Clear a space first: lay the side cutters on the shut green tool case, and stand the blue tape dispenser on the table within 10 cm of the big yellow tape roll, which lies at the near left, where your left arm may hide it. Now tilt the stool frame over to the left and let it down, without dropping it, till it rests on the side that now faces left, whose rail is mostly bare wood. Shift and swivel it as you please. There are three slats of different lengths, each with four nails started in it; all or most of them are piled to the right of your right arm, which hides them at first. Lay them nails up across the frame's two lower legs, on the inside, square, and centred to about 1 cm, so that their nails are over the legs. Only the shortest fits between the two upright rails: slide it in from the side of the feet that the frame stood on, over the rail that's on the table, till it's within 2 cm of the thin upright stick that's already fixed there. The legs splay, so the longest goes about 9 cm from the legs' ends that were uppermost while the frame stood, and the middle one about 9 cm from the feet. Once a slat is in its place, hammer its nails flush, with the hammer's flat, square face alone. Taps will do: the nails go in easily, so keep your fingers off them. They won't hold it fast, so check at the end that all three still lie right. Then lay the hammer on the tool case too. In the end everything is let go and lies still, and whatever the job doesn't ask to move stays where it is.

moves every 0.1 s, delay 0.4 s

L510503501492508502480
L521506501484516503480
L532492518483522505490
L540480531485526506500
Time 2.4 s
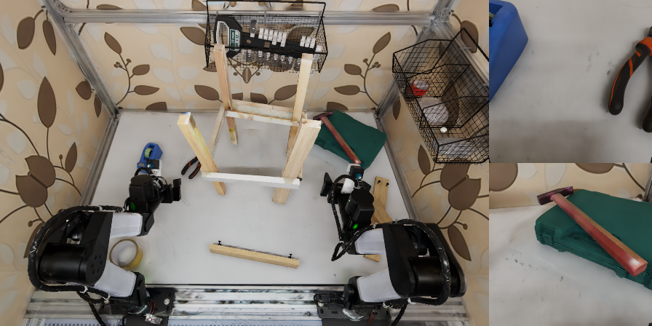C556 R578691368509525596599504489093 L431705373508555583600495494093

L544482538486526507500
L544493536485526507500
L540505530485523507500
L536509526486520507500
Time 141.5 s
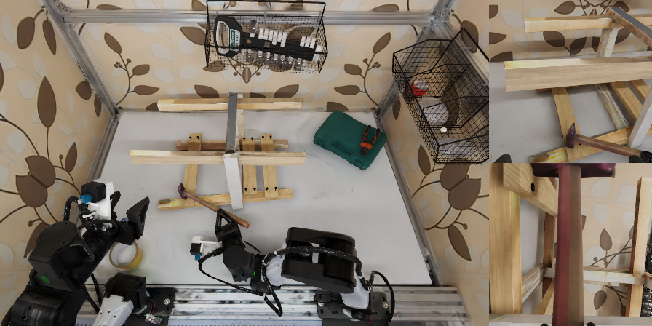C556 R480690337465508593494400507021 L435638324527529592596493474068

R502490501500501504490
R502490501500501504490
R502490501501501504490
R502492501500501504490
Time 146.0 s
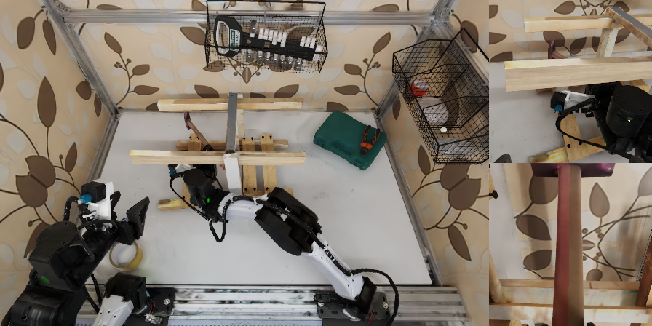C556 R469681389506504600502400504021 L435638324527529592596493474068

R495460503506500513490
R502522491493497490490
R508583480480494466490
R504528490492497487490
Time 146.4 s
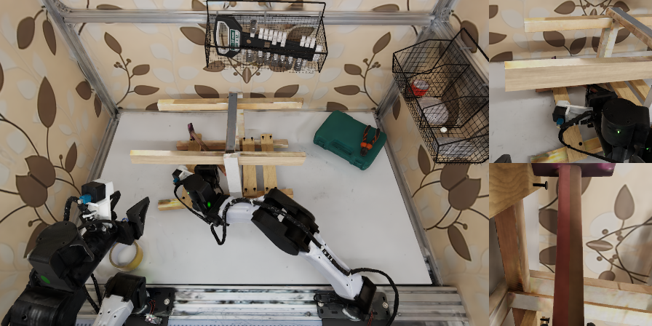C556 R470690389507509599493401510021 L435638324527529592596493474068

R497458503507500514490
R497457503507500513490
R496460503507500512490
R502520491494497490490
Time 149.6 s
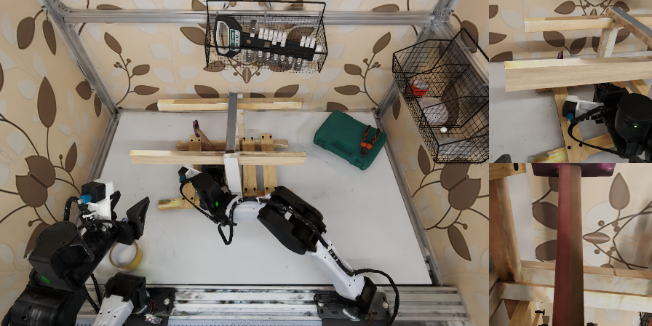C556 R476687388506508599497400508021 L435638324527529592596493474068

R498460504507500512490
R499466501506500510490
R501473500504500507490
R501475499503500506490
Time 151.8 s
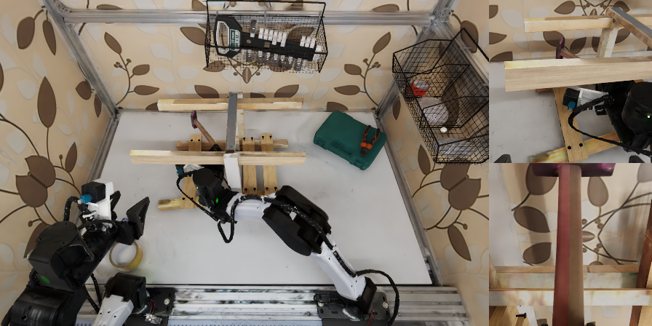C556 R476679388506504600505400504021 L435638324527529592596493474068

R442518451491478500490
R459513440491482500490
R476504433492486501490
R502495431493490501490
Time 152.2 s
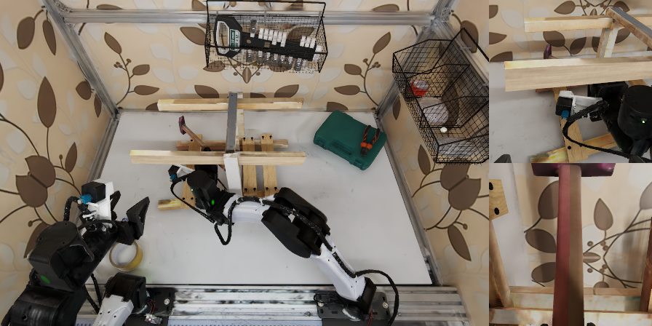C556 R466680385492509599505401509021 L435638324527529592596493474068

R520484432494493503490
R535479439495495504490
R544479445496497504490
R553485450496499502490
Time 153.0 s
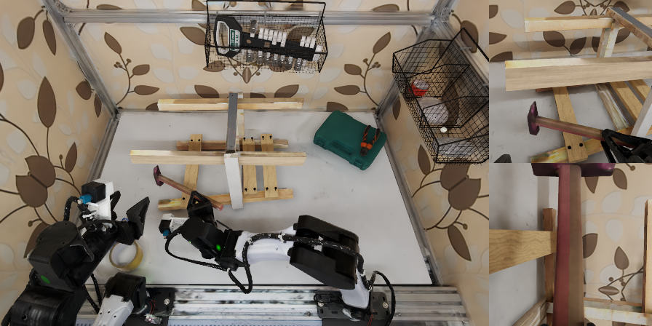C556 R463681345464524590499403525021 L435638324527529592596493474068

R574504466501504492490 L494520519501493497460
R576506471503505491490 L494543528498490496460
R579508474505506490490 L494553531498488496479
R581509480509508490490 L496554533500486495488
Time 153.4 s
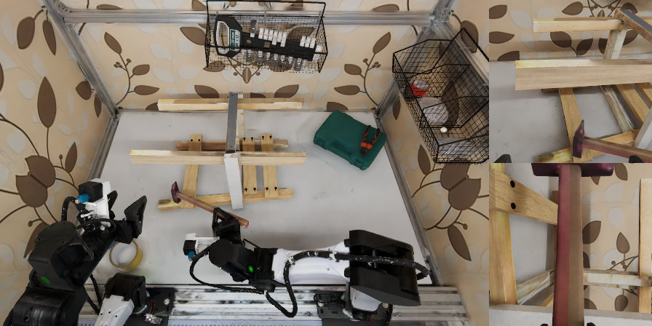C556 R479678331462527588499404529021 L433638325524528593597492477068

R583510484512509489490 L495550534502484495500
R579510491514510492490 L496549535501482495500
R575509495515510496490 L498551535500482496500
R563508507513515500490 L499552533496483500500
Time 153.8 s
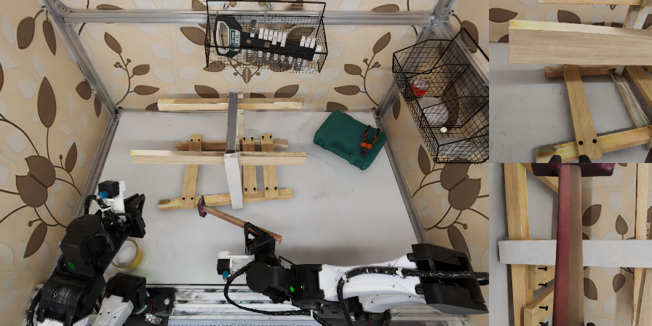C556 R503676318461527588496404528021 L434656333519535592598490484007

R554507517511519503490 L498550531494484502500
R538505525509522502490 L498533533495485503500
R527503528507523501490 L498521535496487503500
R513498526505519501490 L500509531501490501500
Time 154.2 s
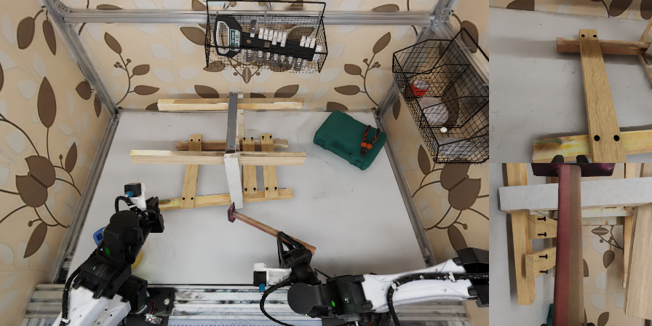C556 R522677313462520590498402521021 L435676341510541591599490494006

R502495523504515503490 L502498528507493498500
R496497521504511502490 L502497520510495497500
R492497520503509502490 L500505514508496497500
R489495518503506503490 L498515506504496499500
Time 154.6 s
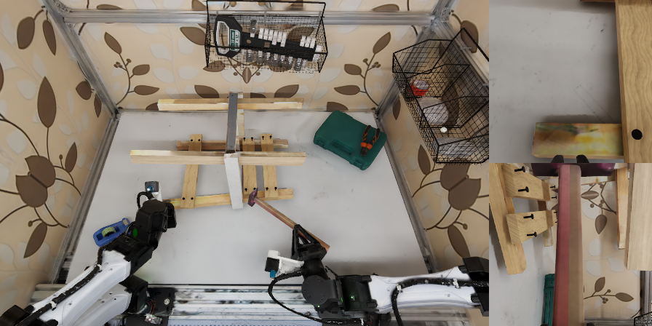C556 R534679320480511597508401513021 L435699349494560580600500508006

R486491515503504505490 L496520500502497500500
R485491514504503506490 L496514501503497500500
R485493513503502504490 L497508502504497499500
R487498513502503502490 L497509501502497500500
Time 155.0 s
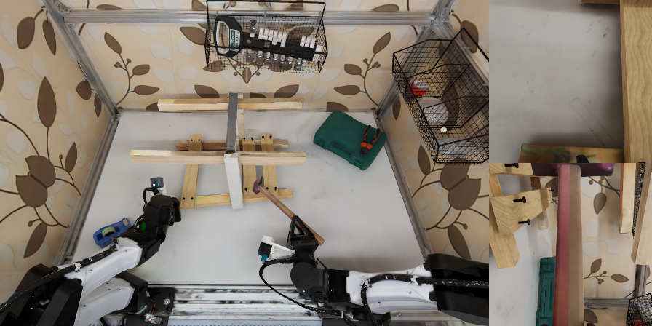C556 R534681327493509599507401510021 L436702354492558581599499510006

R488500512502503500490 L495513498500498501500
R491502508 L494512496499498501500
R496502504 L495512493497498502500
R499500502 L495512492496499502500
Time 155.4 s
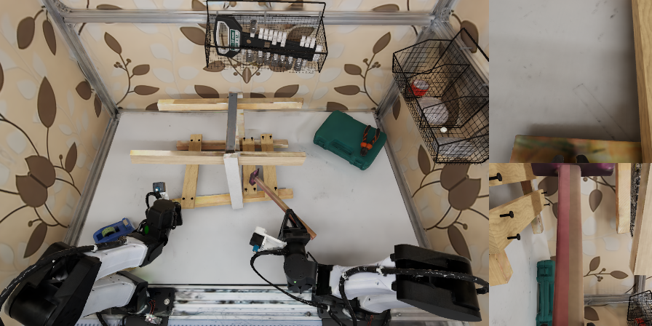C556 R529679332497506600512401507021 L436708354491558581599500511005

L495512492495499502500
R500502502 L494512492495498502500
R500503501499500497490 L495512492495499502500
R499503501499499497490 L495512492495499502500
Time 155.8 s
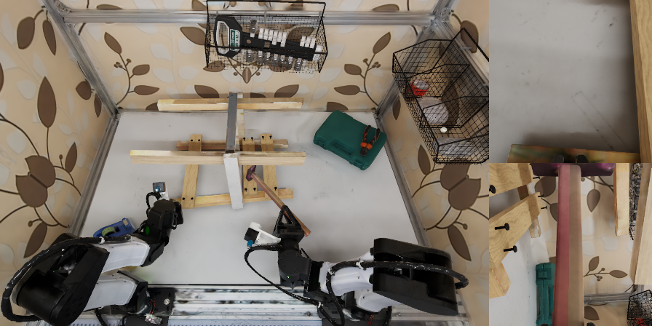C556 R527679334499505600513401505021 L436708355491555583599498512005

R499504500499499497490 L495512492495499503500
R499503500 L495511492495499503500
R500503500 L495511492495499503500
R500503500 L496511492495500503500
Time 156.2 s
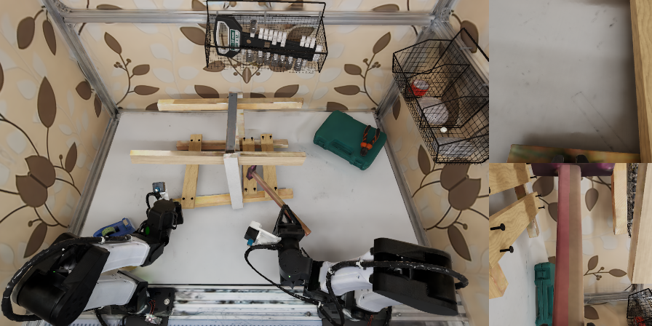C556 R527679334499505600514401505021 L436708355491555583599498512005

R500502500 L496510493496500503500
L496510493496500503500
L497509493496500502500
L498508494496500502500
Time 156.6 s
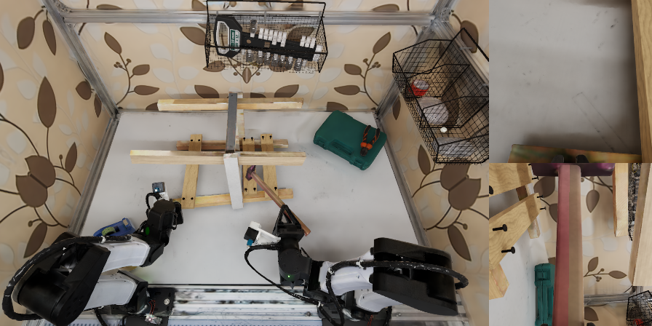C556 R527679334499505600512401505021 L436708355491555583599497513005

L498508494496500502500
L497509494496500502500
L497508494496500502500
L498507495496500502500
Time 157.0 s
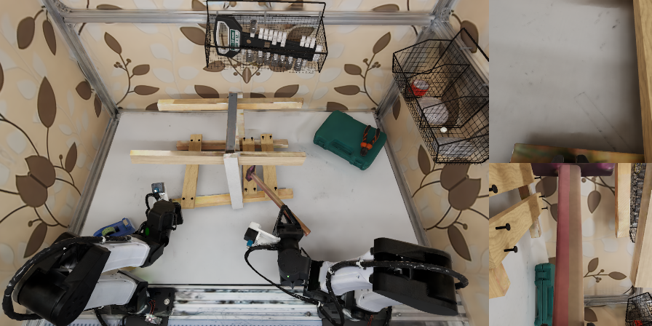C556 R527680334499506600511401506021 L435708355490554583599498513005

L499507495496501501500
L498507495496501502500
L499507495496501501500
L499508494496501501500
L498508494496501501500
R495532492495494478490 L498509494496501502500
R490564484489488456490 L498509494495501502500
R497528493495495481490 L499509494495501502500
R508475502504504516490 L499507495496501501500
R511465505506505521490 L498509494495501502500
R510473503505505518490 L499509494495501502500
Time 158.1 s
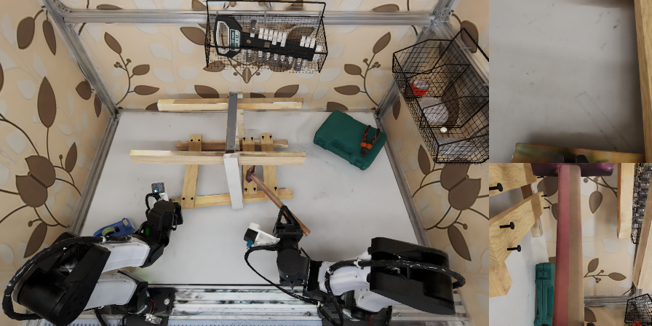C556 R527680334499506600509401506021 L435708355490554583599498514005

R500523494497497486490 L499509494495501502500
R492563485489489458490 L498509494495501502500
R500527493496496482490 L499508495496501501500
R510475503504505516490 L499509494495501502500
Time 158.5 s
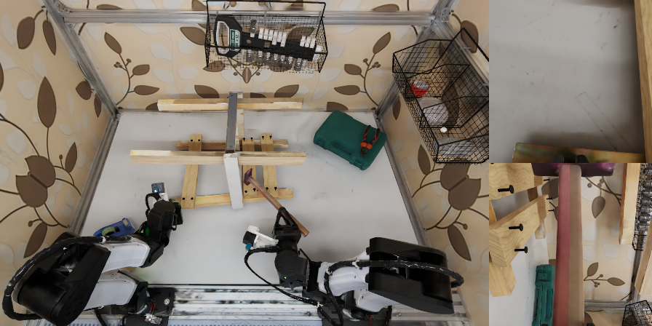C556 R525682334497507600504400507021 L435708355490554583599498514005

R513464506506506522490 L499509494495501502500
R511473504505505518490 L499508495496501501500
R513490499503502509490 L499508494496501501500
R517498497501499503490 L499508495496501501500
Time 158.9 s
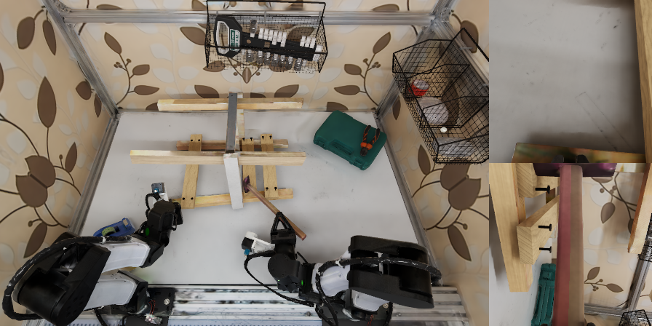C556 R524687333496510599494401510021 L435708355490554583599498514005

R522500496 L499508495496501501500
R523500497 L499508494496501501500
R514501497 L499507495496501501500
R507503498 L499507495496501501500
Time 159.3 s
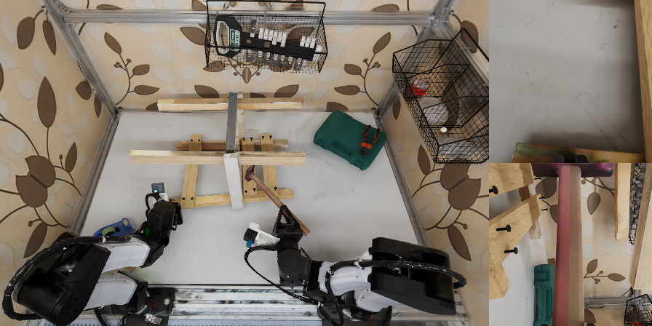C556 R526680334498505600510401506021 L435708355490554583599498514005

R499534494494494477490 L499508494496501502500
R495565491487489454490 L499508495496501501500
R500530494495495479490 L499508494496501501500
R508478499505501516490 L499508495496501501500
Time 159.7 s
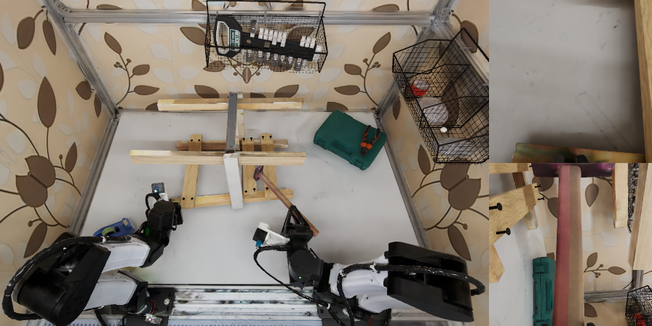C556 R532679334499505600512401505021 L435708355490554583599498514005

R509466499507502522490 L499508495496501501500
R507474500506502519490 L499508494496501501500
R502523495496497486490 L499507495496501501500
R498564492488493457490 L499507495496501501500
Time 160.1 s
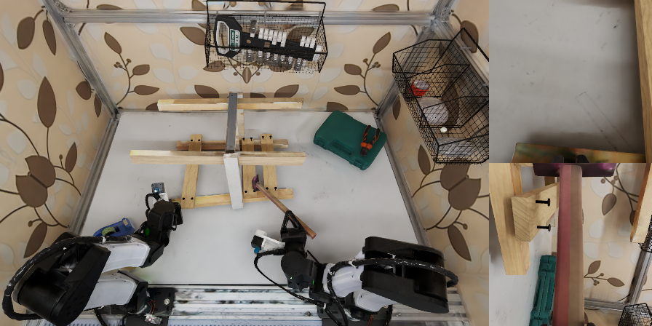C556 R531688334498511599493401510021 L435708355490554583599498514005

R503529495494497481490 L499509494495501502500
R509478500504503516490 L499509494495501502500
R510466500506503522490 L499509494496501501500
R508477500505503517490 L499508495496501501500
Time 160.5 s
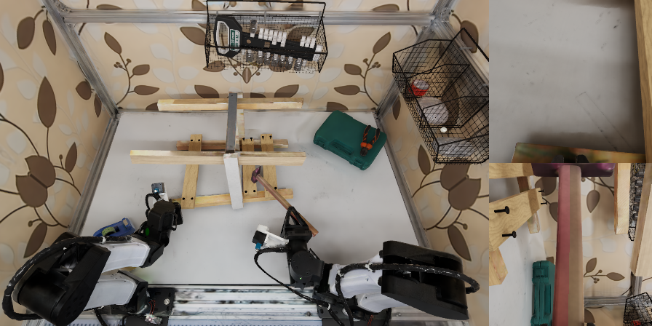C556 R531680334496505600509401505021 L435708355490554583599498514005

R506495499502503507490 L499508495496501501500
R505501499 L499507495496501501500
R505501499 L499507495496501501500
R505499499 L499507495496501501500
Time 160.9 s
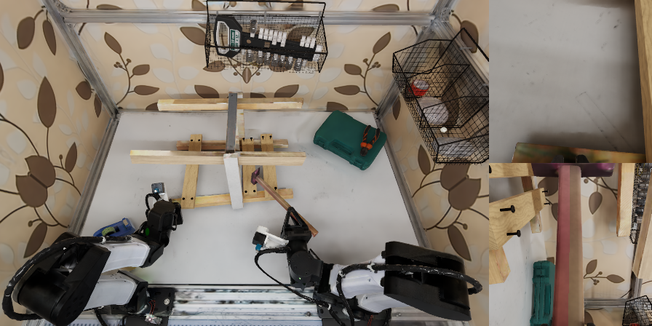C556 R531681333495506600506400506021 L435708355489554583599498514005

R504500499 L499508495496501501500
R504501499 L499508495496501501500
R503502499 L499508495496501501500
R502503499 L499507495496501501500
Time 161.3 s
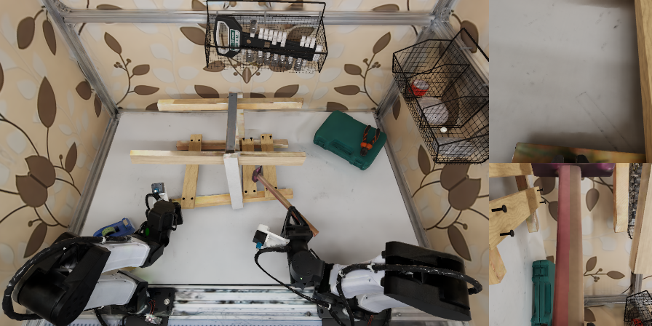C556 R532679334497504600510401505021 L435708355489554583599498514005

L499507495496501501500
L499508495496501501500
L499509494495501501500
L499508495496501501500
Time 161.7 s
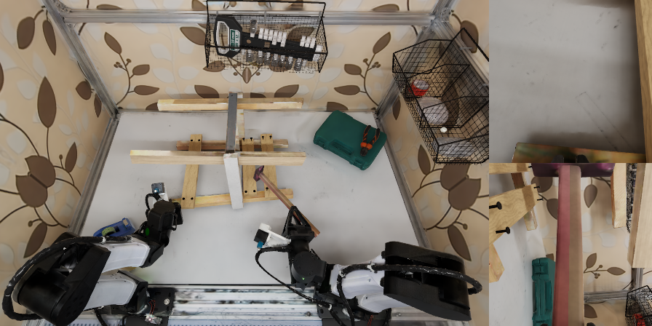C556 R533679333498504600513401504021 L435708355489554583599498514005

R492503509498493498490 L499508495496501501500
R486505518496488498490 L499508495496501501500
R486504529495484498490 L499507495496501501500
R484501533495482500490 L499507495496501501500
R486495534497479502490 L499508495496501501500
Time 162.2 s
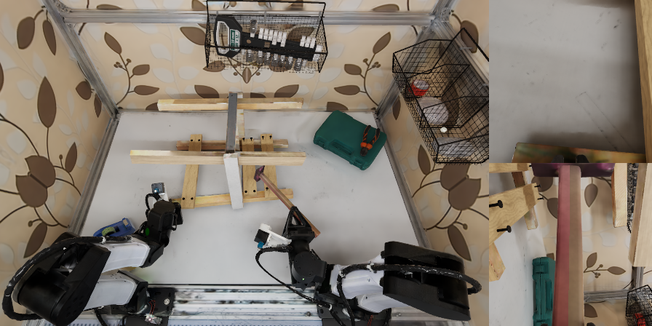C556 R533680333498504600513401504021 L435708355489554583599498514005

R487490533499477504490 L499508495496501501500
R489486527501474502490 L499508495496501501500
R489483521503472501490 L499507495496501501500
R488481513505470497490 L499507495496501501500
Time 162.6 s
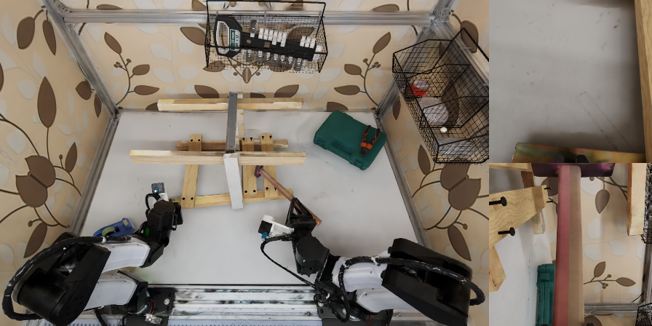C556 R536683343492510599510401510021 L435708355489554583599498514005

R487482507506468495490 L499507495496501501500
R489482501508468491490 L499508495496501501500
R492482497510468489490 L499509494495501501500
R494481493512470488490 L499508495496501501500
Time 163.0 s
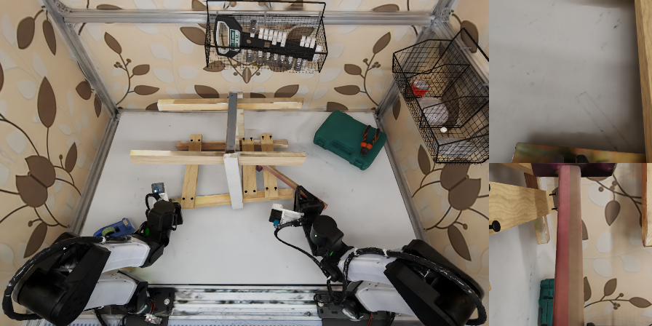C556 R541683353479513597510402516021 L435708355489554583599498514005

R494481490513471488490 L499508495496501501500
R492480487514473489490 L499508495496501501500
R491479486514474489490 L499507495496501501500
R493478486514477490490 L499507495496501501500
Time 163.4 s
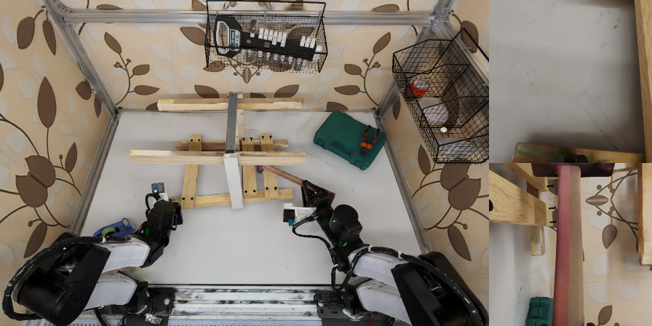C556 R545682356462513592501401514020 L435708355489554583599498514005

R495478486514479491490 L499508495496501501500
R498479490512483493490 L499508495496501501500
R501480494511487494490 L499508495496501501500
R498483496508490495490 L499507495496501501500
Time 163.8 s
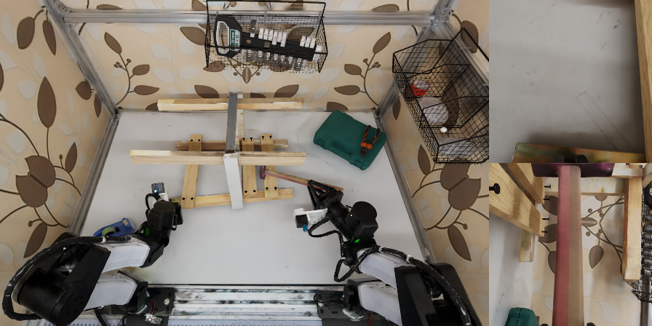C556 R548679354448510585490401505020 L435708355489554583599498514005

R495486497507492496490 L499507495496501501500
R492488497505493497490 L499507495496501501500
R494491498504494498490 L499508495496501501500
R495491499504495498490 L499508495496501501500
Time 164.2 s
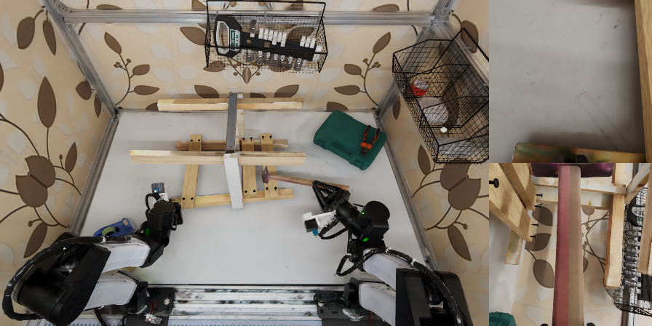C556 R551677352441506580486401497020 L435708355489554583599498514005

R495491500504495498490 L499508495496501501500
R497492500503496498490 L499508495496501501500
R498495500502498499490 L499507495496501501500
L499507495496501501500
